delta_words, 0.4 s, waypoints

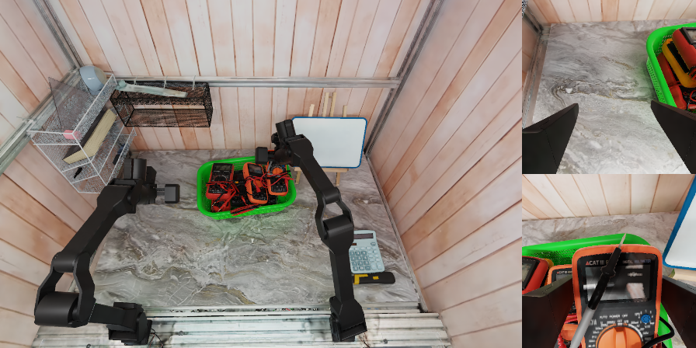R 53 737 663, -26 80 54, 96 23 13, 76. L -353 723 499, -2 80 61, 100 1 1, 85. Camera 907, 0 78 63, 100 0 0

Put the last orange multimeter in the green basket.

R left 2 down 22 away 2 tipaway 0 close 40 L away 1 open 1
